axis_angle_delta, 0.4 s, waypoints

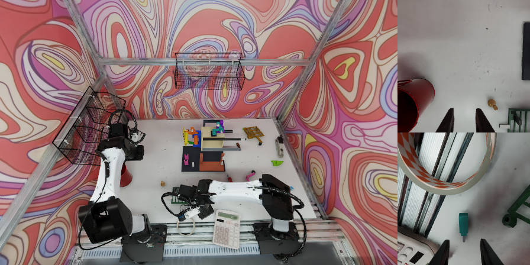R 89 41 54, -1 2 -100, 89 45 0, 33. L 309 347 201, 41 -5 -91, 0 -100 5, 22. Camera -123 65 890, 64 -2 -77, -2 -100 1

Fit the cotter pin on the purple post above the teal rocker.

right position: 0.1 -0.1 -4.0; rotation: 0.55 -0.01 0.84 0.6; gripper: 3.4
left position: 0.0 0.0 0.0; gripper: 2.3
